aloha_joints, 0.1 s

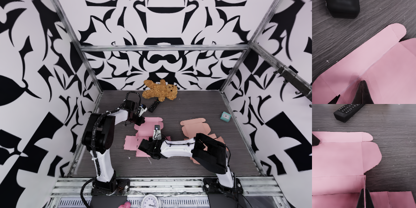R joints 68 122 75 -24 53 62, 284 43 38, 80 -12 -59, -10 -99 7, 1. L joints -11 114 69 -21 28 19, 404 150 21, 23 -52 -82, -60 -74 30, 0. Camera -48 65 802, 62 -1 -78, -1 -100 0
[-0.187, 1.996, 1.197, -0.373, 0.487, 0.324, 0.00, 1.191, 2.129, 1.303, -0.412, 0.917, 1.087, 0.01]

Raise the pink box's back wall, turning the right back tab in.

[-0.187, 1.996, 1.197, -0.373, 0.487, 0.324, 0.00, 1.190, 2.141, 1.311, -0.417, 0.922, 1.096, 0.00]
